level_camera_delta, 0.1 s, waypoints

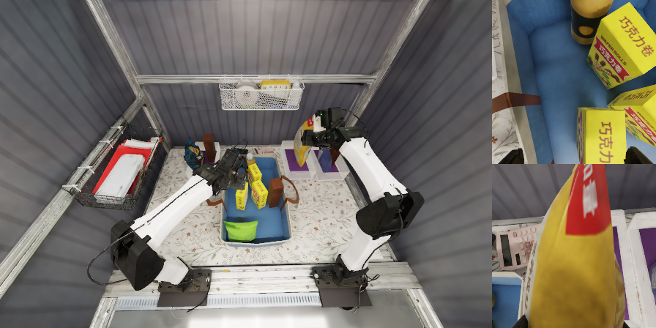R 288 508 561, -8 70 71, 99 13 -2, 50. L -54 585 392, 13 82 55, 98 -1 -21, 67. Camera 797, -1 77 63, 100 1 0

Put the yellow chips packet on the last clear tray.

R520500520507490498493 L515500465500497502501
